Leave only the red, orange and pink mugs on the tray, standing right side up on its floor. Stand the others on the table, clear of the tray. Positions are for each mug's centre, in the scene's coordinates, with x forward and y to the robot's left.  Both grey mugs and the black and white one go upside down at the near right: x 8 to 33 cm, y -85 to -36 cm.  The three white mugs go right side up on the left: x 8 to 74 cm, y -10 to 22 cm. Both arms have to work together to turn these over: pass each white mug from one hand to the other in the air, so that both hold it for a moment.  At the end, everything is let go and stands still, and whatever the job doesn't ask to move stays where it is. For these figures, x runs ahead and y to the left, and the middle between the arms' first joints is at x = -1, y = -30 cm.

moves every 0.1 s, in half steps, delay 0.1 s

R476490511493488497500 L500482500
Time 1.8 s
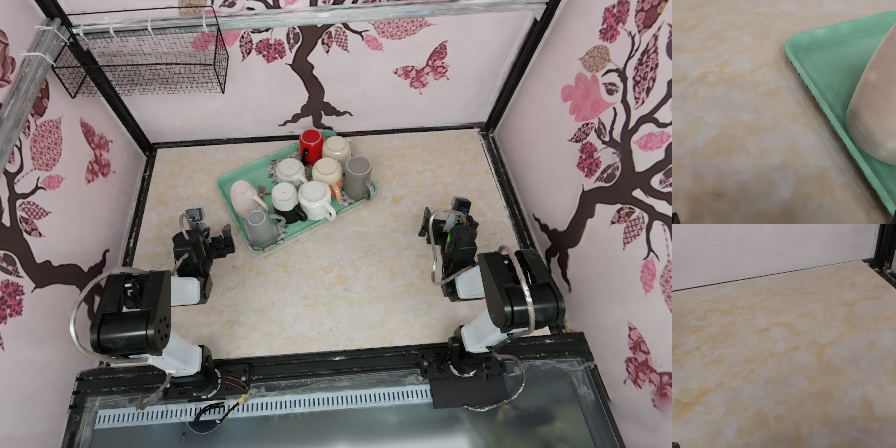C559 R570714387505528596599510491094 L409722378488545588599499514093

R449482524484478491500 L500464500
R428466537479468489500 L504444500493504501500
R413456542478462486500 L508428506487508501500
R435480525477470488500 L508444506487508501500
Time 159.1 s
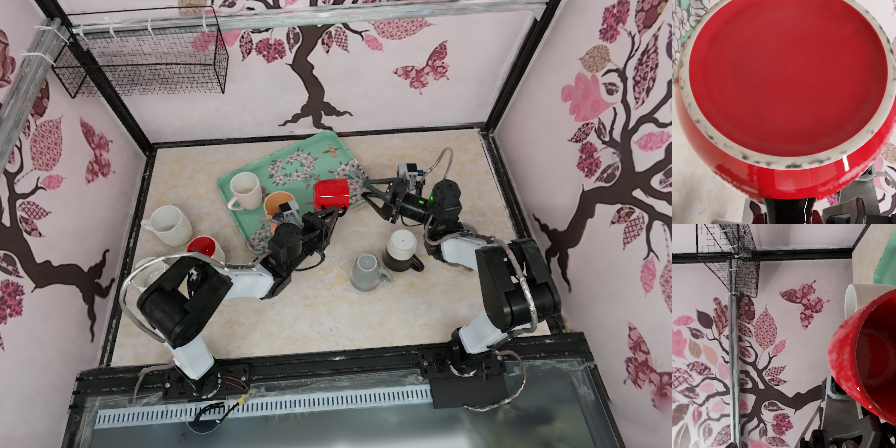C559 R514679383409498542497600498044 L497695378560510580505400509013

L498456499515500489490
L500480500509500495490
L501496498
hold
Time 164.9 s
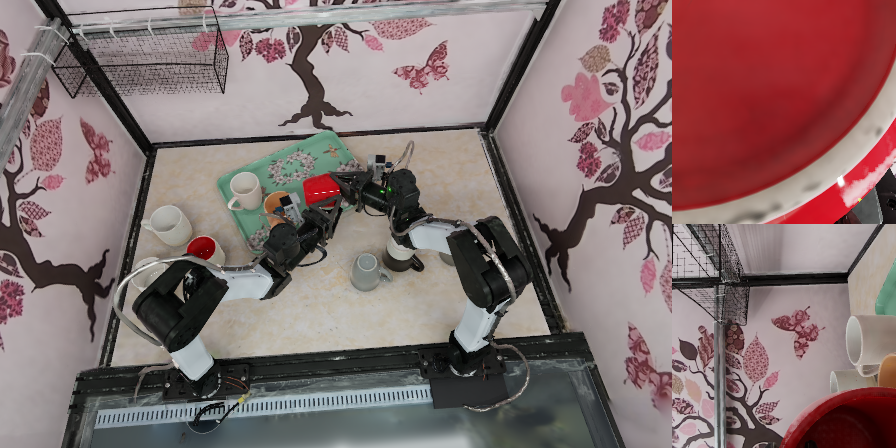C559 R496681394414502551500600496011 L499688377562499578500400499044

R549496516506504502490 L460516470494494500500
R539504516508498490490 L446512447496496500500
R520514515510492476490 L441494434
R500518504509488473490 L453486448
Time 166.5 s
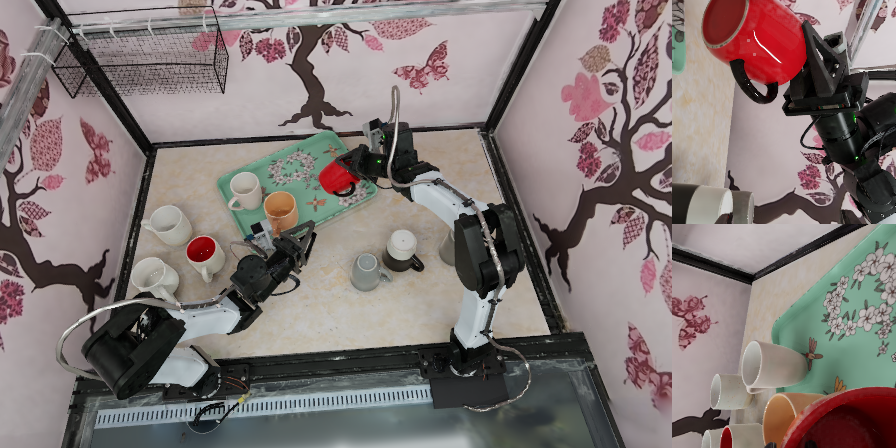C559 R497687410423546543559578522011 L484689360560501580500400501044

R489564495504480439490
R493562495503480436490
R498562495503482436490
R499560493503482436490
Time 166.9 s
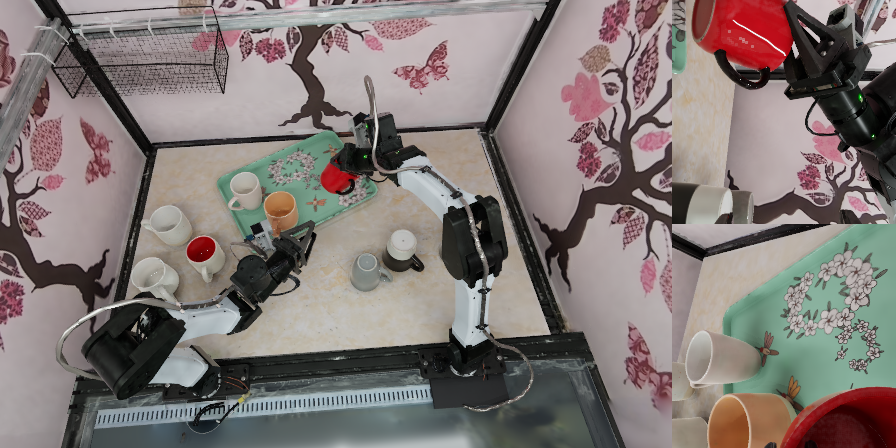C559 R495691413432561542573561530011 L484689360560501580500400502044

R500562489503482436490
R502562490503480436490
R505562489501482435490
R506562490501482435490
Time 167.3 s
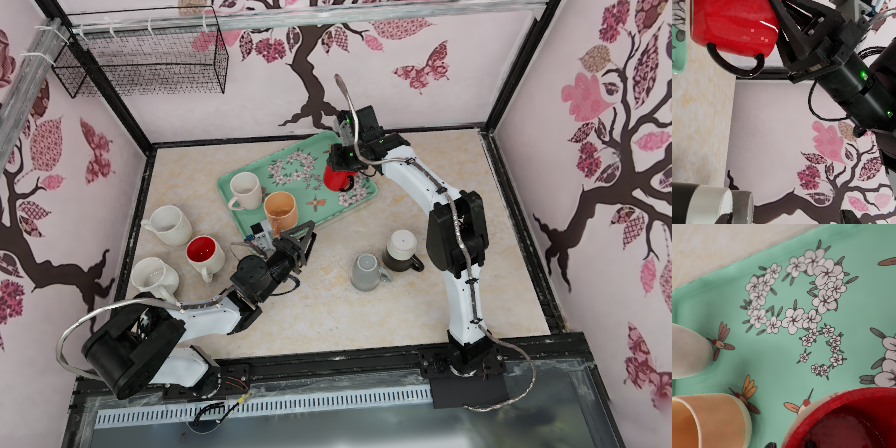C559 R492696416447574542584539539011 L484689360560501580500400502044

R509560489502482434490
R512566488500482437490
R514570488499484441490
R518578484496488453490
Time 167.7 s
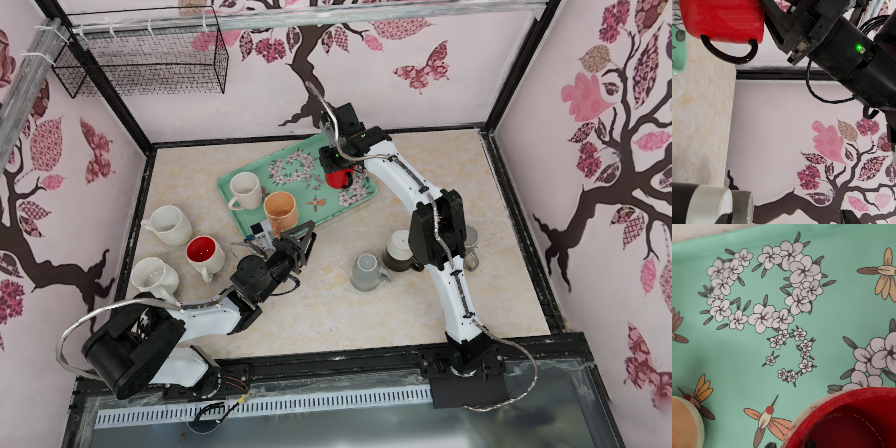C559 R489701419462582543587516546011 L484689360560501580500400502044

R519580480493492465490
R520574478492494473490
R517564479491496479490
R512560481493496482490
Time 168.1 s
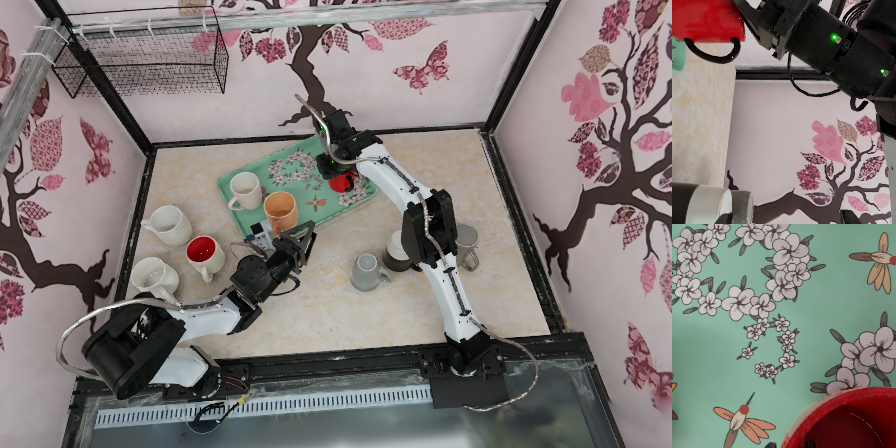C559 R491708419469585543588508548011 L484689360560501580500400501044

R508558482494496484490
R509560480493494486490
R509560478491494485490
R507556477491494485490
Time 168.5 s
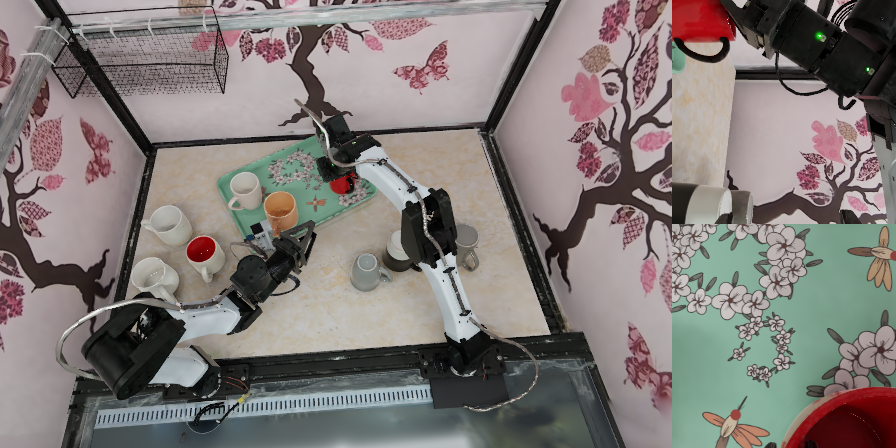C559 R491712419470585543588507548011 L484689360560501580500400501044

R507552479493496486490
R507554479492496488490
R509552478491496485490
R510544476491496485490
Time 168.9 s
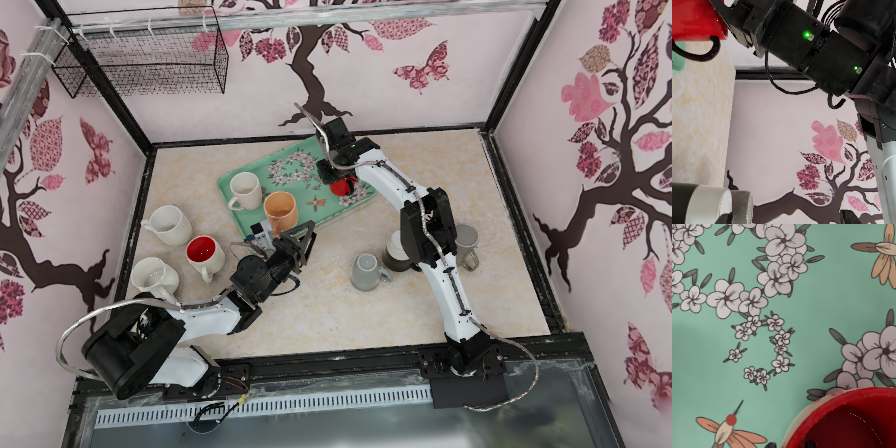C559 R490714420469585544588507548011 L484689360560501580500400501044

R509538478490496487490
R510536476490496487490
R510536476491496485490
R510536476491496485490
R510536476490496487490
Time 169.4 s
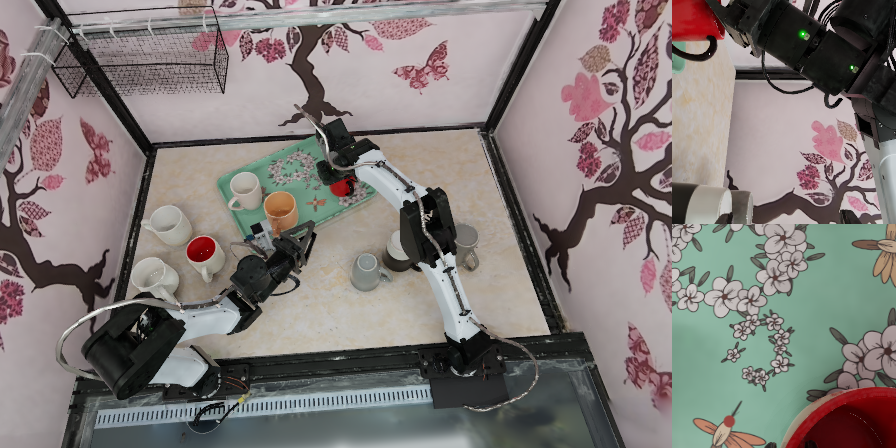C559 R490715420470585544587506548011 L484689360560501580500400501044

R509532478491496490490
R508522482492498492490
R508516486493500495490
R510516487493500497490
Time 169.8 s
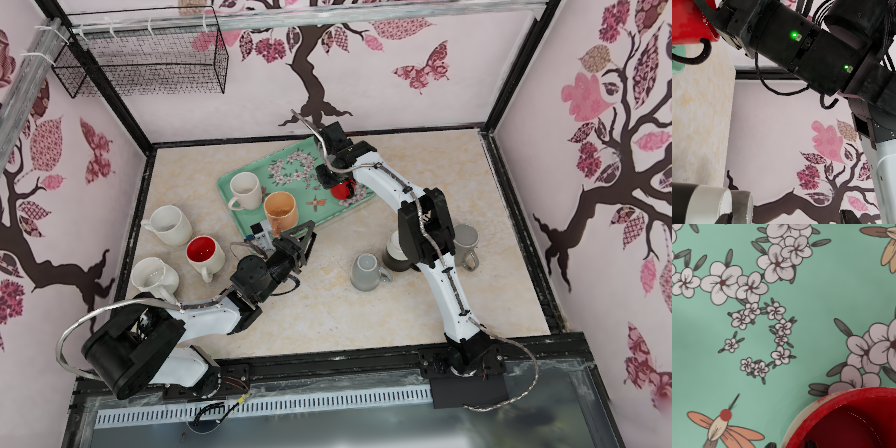C559 R490717418472586543587504550011 L484689360560501580500400501044

R510516487493500497490
R509514489493500497490
R509514489493500497490
R507514488493500497490
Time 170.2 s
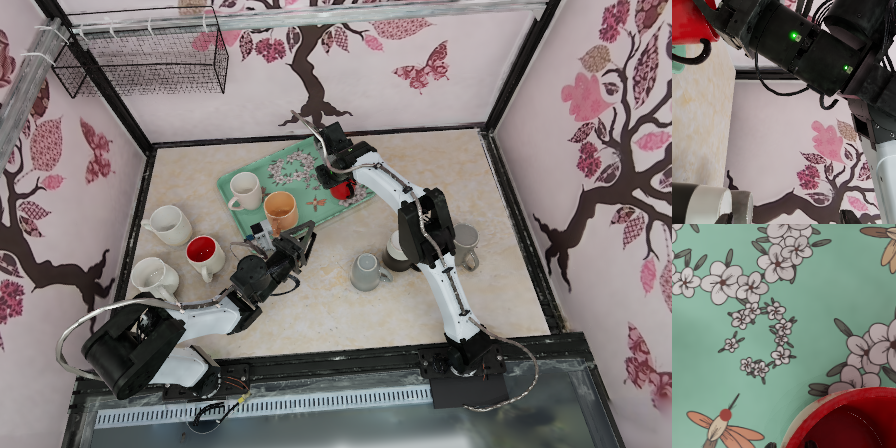C559 R490717418472586543587503550011 L484689360560501580500400501044

R507514488493500497490
R505514487493500497490
R507514488493500497490
R506512490493502497490
R506512492494502498490
R504512491494500498490
R506512492494500498490
R506510492494500498490
R504510491494500498490
R504510491494500498490
R504510491494500498490
R504510491
R504510491
R504510491
R503510493494500498536
R503510493494500498536
R497502503500500500527
R476468536519500512500
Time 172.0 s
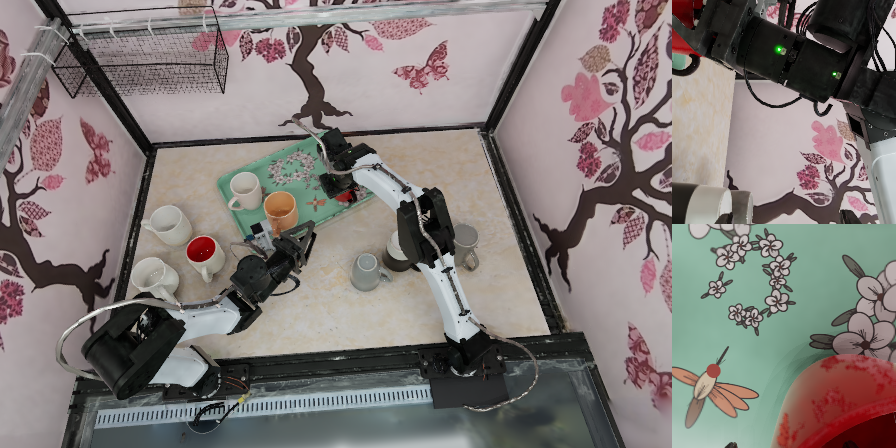C559 R495725410480593530587503550046 L484689360560501580500400501044

R469452548526500515500
R468450550528500516500
R471452549526500515500
R477438540524500515500
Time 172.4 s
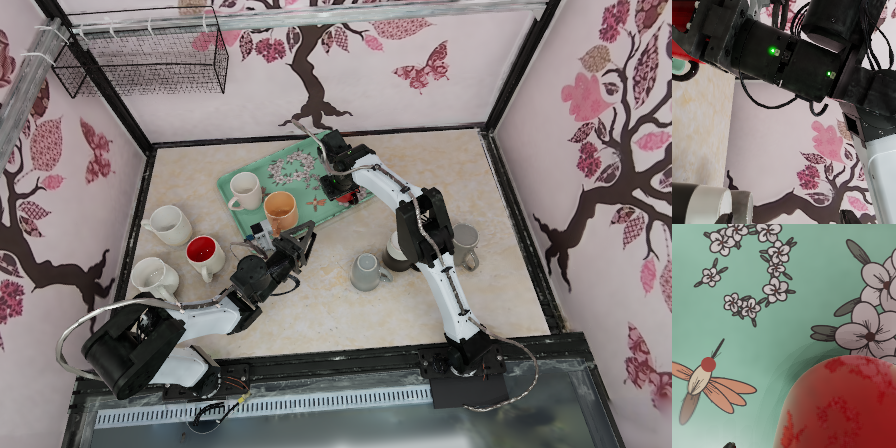C559 R494724412478592532587503550046 L484689360560501580500400501044

R483424530521500513500
R492404514516500509500
R498384504514500508500
R503360497514500508500
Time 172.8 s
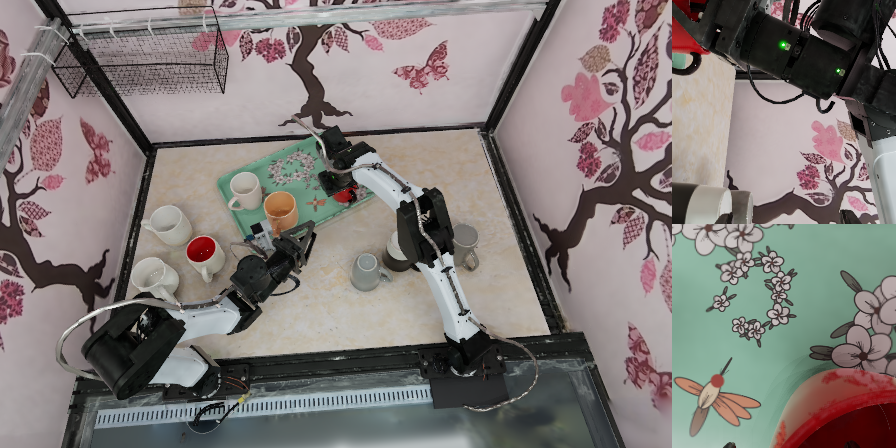C559 R493719414477591534587503550046 L484689360560501580500400501044

R508348490514500508500
R506376492512500507500
R504412495510500506500
R503450497509500504500
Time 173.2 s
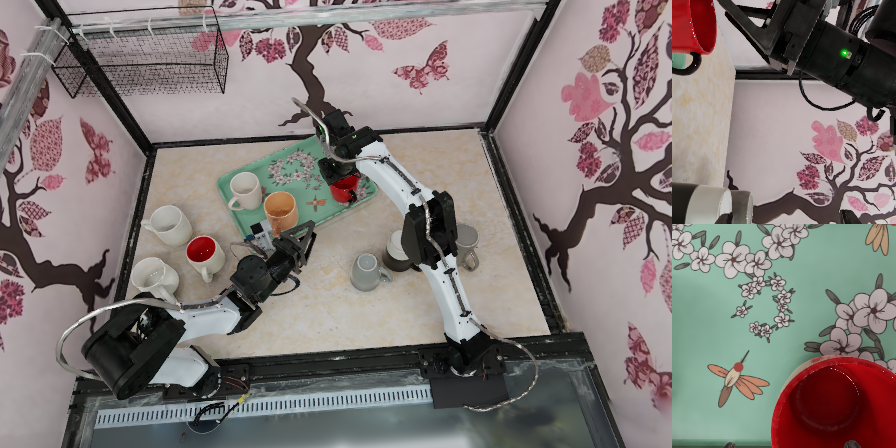C559 R494704412475589537587504550046 L484689360560501580500400501044

R500466500507500503500
R498464506509500504500
R498464506509500504500
R499464508511500505500
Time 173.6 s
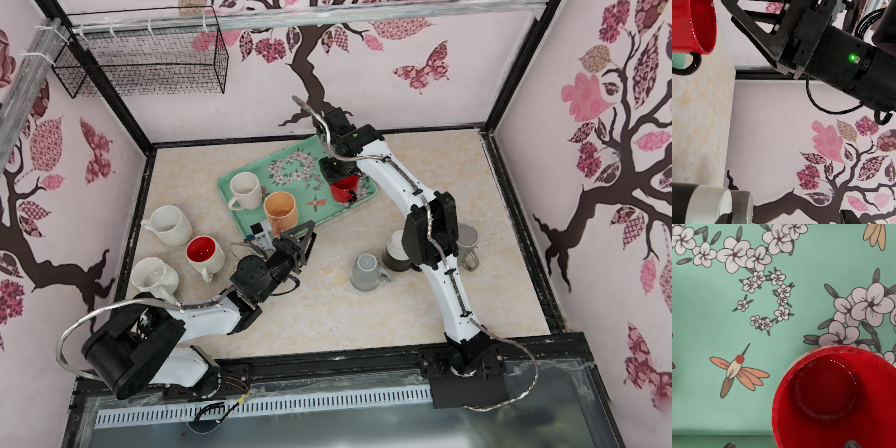C559 R494704412476590536587503550046 L484689360560501580500400501044

R497466507511500505500
R497472507509500504500
R497490507
R498510506
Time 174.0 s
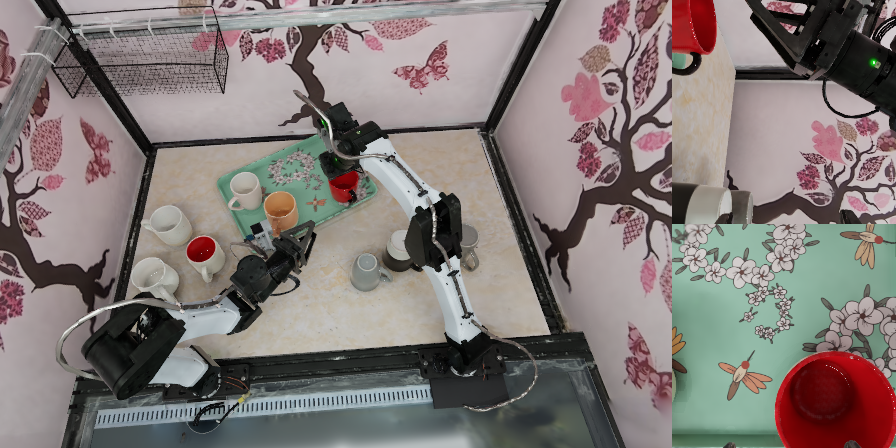C559 R494698412473587540587504550046 L484689360560501580500400501044

R498516504
R498516504
R501516503
R501516503
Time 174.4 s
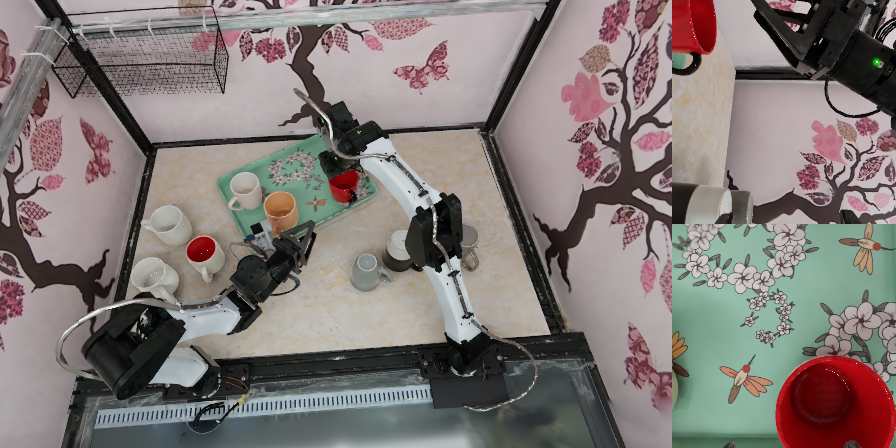C559 R494698413473587541587504550046 L484689360560501580500400501044

R500516500
R500516500
R500516500
R500516500
R500516500
R500514500
R500508500
hold
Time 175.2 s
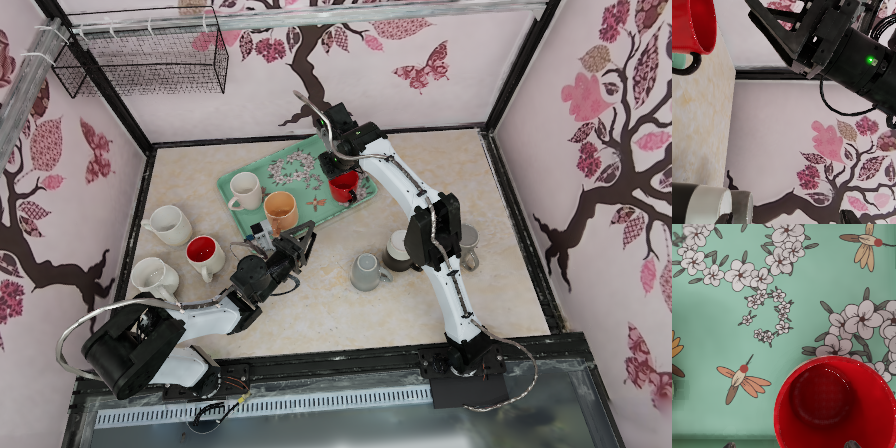C559 R494700413474588540587503550046 L484689360560501580500400501044

hold
hold
hold
hold
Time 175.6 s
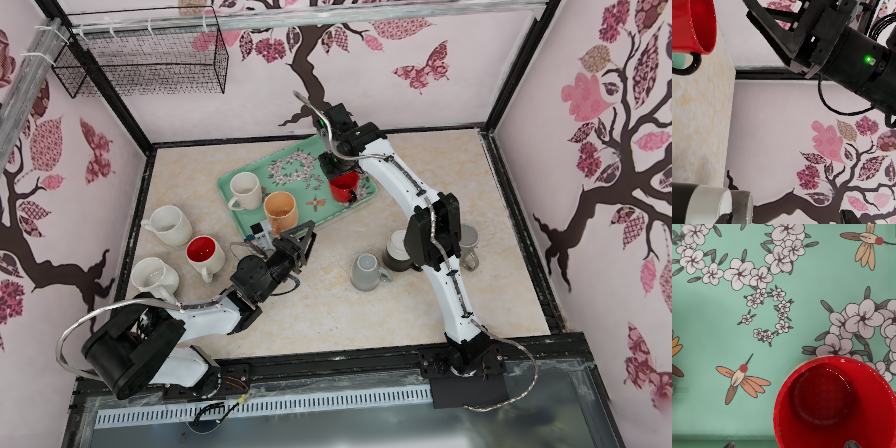C559 R494700413474588540587503550046 L484689360560501580500400501044

hold
hold
hold
hold
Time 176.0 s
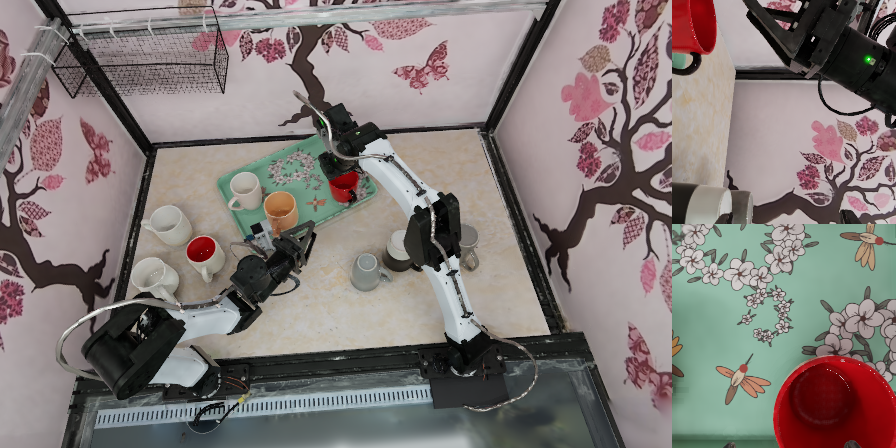C559 R494700413474588540587503550046 L484689360560501580500400501044

done
